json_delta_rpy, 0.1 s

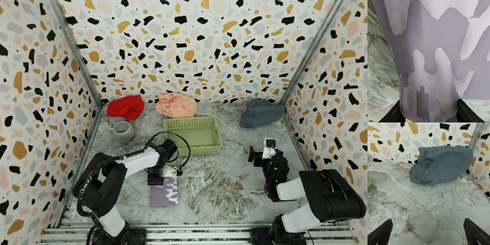R 354 -312 111, 96 -9 -25, -8 -99 7, 94. L 244 191 41, 10 18 -98, -99 -7 -12, 58. Camera -131 72 881, 64 -2 -77, -1 -100 1

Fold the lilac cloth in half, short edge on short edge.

{"left": {"position": {"x": -0.7, "y": 1.2, "z": -0.8}, "rotation": {"roll": 0.1, "pitch": 0.1, "yaw": 0.0}, "grip": 0.54}}
